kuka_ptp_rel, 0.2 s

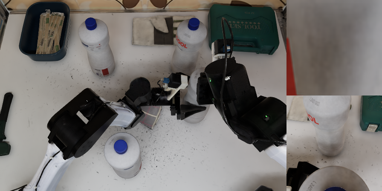R joints 35 69 66 -41 24 21, 314 -165 257, 77 6 -64, 7 -100 -1, 30. L joints -44 137 71 75 47 -9, 313 -164 137, -3 -99 12, -100 3 3, 77. Camera -1 -2 854, 40 1 -92, 0 -100 -1

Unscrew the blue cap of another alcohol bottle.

R: PTP_REL {A1 -5.09, A2 -1.28, A3 -1.06, A4 1.38, A5 -10.37, A6 -8.55}
R: GRIP(13.6)
L: PTP_REL {A1 0.11, A2 0.27, A3 0.54, A4 0.13, A5 0.71, A6 -0.53}
L: GRIP(59.2)
